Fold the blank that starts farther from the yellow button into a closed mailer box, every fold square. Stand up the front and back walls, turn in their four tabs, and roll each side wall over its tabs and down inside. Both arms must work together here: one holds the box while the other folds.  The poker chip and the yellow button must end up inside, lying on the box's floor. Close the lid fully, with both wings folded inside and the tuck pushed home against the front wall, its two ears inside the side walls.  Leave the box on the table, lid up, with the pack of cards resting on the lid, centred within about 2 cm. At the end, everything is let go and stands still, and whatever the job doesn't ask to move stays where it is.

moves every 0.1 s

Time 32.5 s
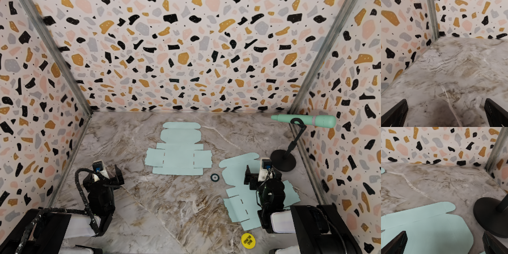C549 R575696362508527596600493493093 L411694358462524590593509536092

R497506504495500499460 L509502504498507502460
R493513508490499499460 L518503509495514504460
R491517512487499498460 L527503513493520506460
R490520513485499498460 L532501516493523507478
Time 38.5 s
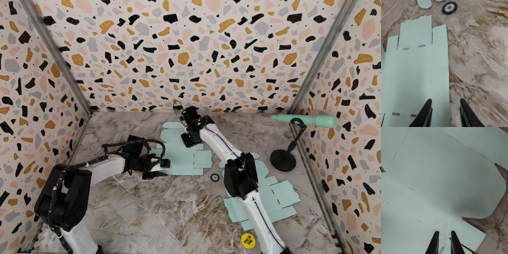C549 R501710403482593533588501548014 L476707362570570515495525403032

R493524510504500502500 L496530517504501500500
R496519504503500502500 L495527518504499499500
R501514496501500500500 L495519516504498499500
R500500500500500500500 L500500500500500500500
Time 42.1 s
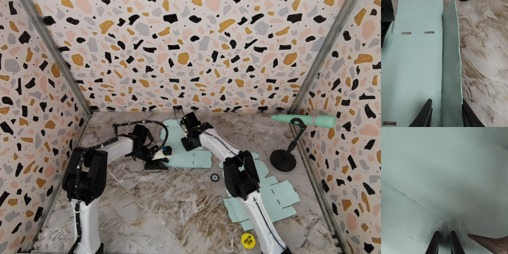C549 R501717404480591536588500548014 L475712373569573498495502400032

R504506494497500498500 L495502501
R504506493497500498500 L497501501
R504506494497500498500
R504506494497500498500
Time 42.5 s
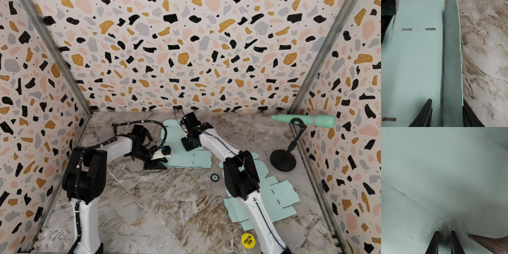C549 R501717404480591536588500548014 L474713374569573498496501400032

R504506494497500498500
R504506494497500498500
R505503490493501498525 L500500500500500500468
R506501486490502498525 L500500500500500500468
R505487484489506503514 L500500501501500500487
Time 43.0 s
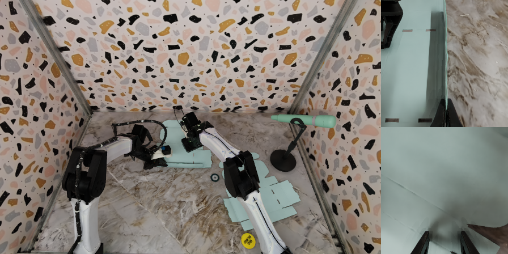C549 R502717401482593531588502547038 L474713374569572498497501400001

R501474487490510510500
R502461485491513514500 L498497490500501500500
R506451480490514516500 L496493481500502500500
R508447483493513514500 L495491477
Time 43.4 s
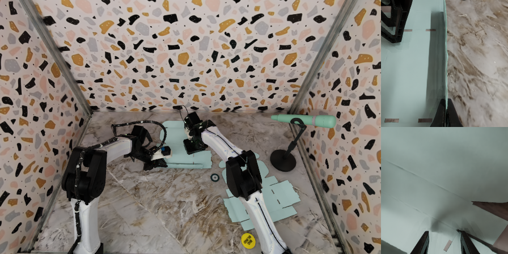C549 R503716394479596520592513538039 L474713373570572498496500400001

R507443485497513516500 L492485467501503500499
R507444485499514517500 L491480460501503500499
R504452488500512516500 L491479463502503500499
R504455489501512517500 L493476465503503500499
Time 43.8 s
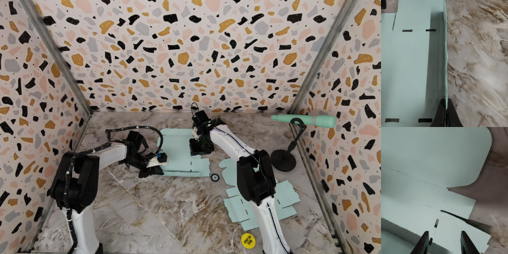C549 R508706384471595513594526522039 L471710361569572494495496400001

R505460486500513517500 L493478465504503500499
R507466482499512516500 L494482464503502500499
R507465482499513516500 L495482461503502500499
R506465481499513517500 L496482459
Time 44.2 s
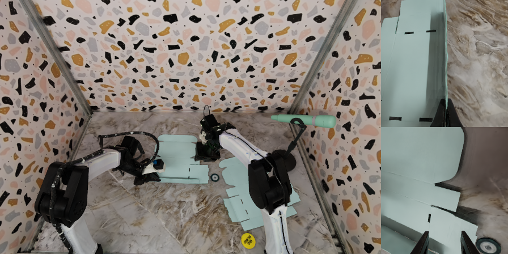C549 R513702372464593507593536507039 L469706350569572494495497400001

R504467485500512516500 L497484463
R496474492500513517500 L499485461
R489481499501515519500 L502487458
R487485503502513516500 L502491464
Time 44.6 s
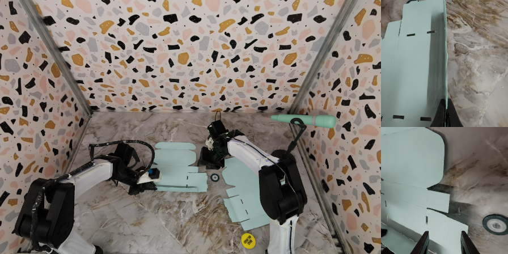C549 R515702364455589505589545491039 L467702339569572495495498400001

R489486506503509512500 L505492467501501500499
R489482511505505509500 L506495471
R491482510506502507500 L506498469
R493484508506501506500 L505497473501500500499
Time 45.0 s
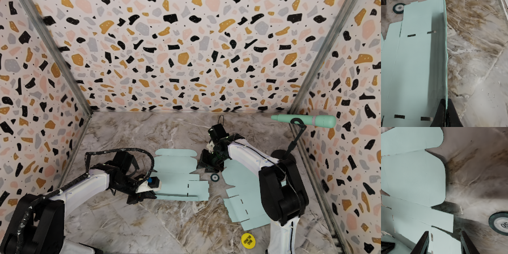C549 R514704363453588504587548484039 L468701330569572494494497400001

R494486507506500505500 L504497481
R494484509507500505500 L503498484
R493481511507500505500 L503500486
R493480512508500506500 L502500486503502501499
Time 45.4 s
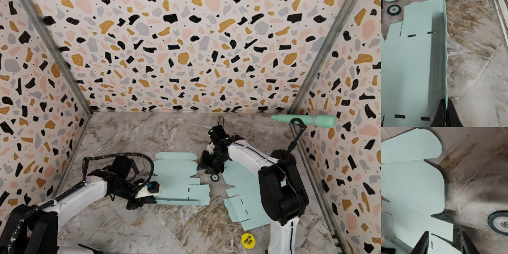C549 R514705362453588503587547484039 L468700326570572494495497400001

R493480511508500505500 L502500487503502501499
R493480511508500505500 L501500488503503501499
R494482510507500505500 L501501487503503501499
R495486508505500504500 L500501489503503501499
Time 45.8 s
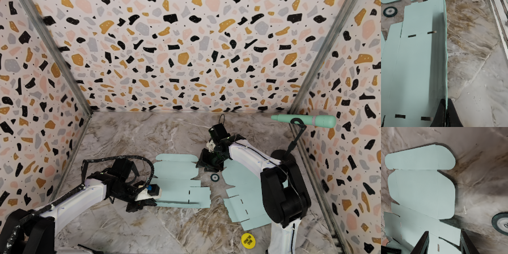C549 R513701364450586508585551486039 L469700324570571494494497400001

R497493505503500502500 L500501490503502501499
R499497503 L500501493502502501499
R500499502 L500501493
R500499502 L500501494502502501499
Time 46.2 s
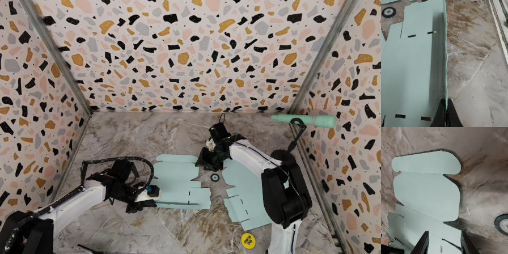C549 R512700364449585509584552487039 L469700323570571493493497400001

R500499502 L500502494
R500499502 L500501495
L499501497
hold
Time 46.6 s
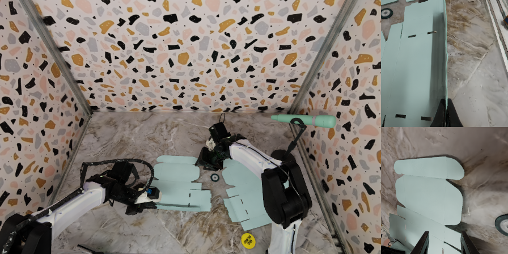C549 R512700364449585509584552487039 L469700321570571493492498400001

hold
hold
hold
hold
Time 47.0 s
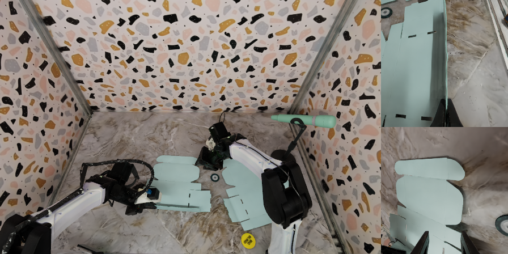C549 R512700365449585510584552488039 L469700321569572493492499400001

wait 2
R500507501
R500512502499500500500
R501523502497500500500
R502533501496500500500
R501542499495500500500
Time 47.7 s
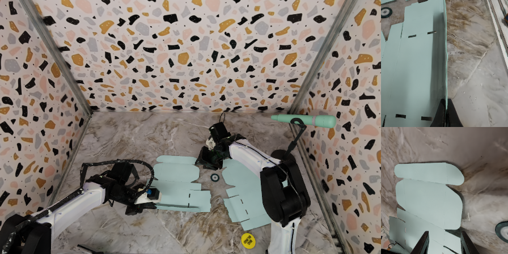C549 R512702366448585511584553487039 L469700321569572493492499400001

R500545497495500499500
R500539492495500499500
R501532490495500499500
R497523490495500499500
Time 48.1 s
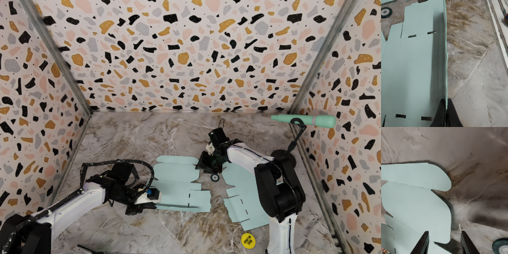C549 R513710366449586509584552485039 L469700321569572493492499400001

R492518492495501499500
R486516494496501499500
R482514495496500499500
R481511495497499499500
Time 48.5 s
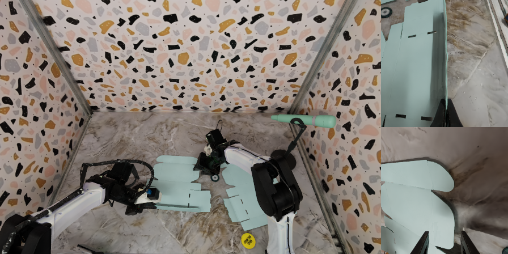C549 R509712365449586507584552483039 L469700321569572493492499400001

R484509496
R491504495497499498500
R496501495496500497500
R498499496496500494500
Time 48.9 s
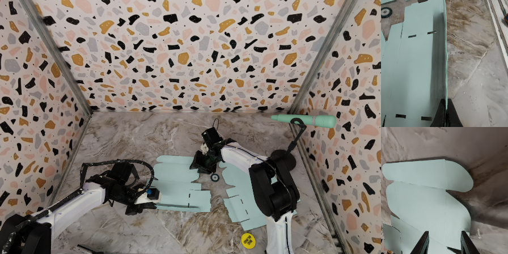C549 R506709366448585507584552484039 L469700321569572493492499400001

R499501495495500491500
R501506491494499483500
R505512488493498477500
R507517486492497473500
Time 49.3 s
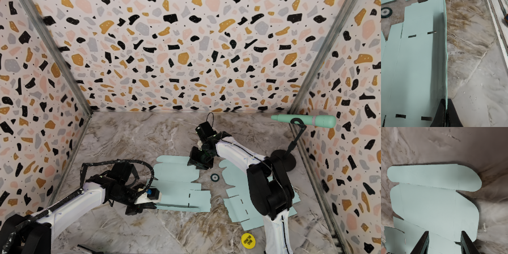C549 R504705368457590507589543485039 L469700321569572493492499400001

R509519485492497470500
R511518485492496469500
R513517484492496468500
R510517490497498472500
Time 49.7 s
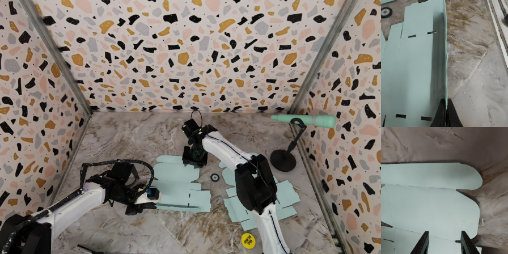C549 R501705368478598503597522488039 L469700321569572494492499400001

R507518497503499475500
R506521502510500481500 L502506504502500499499
R503523507516501485500 L504513507503500498499
R508524498511501488500 L503522506
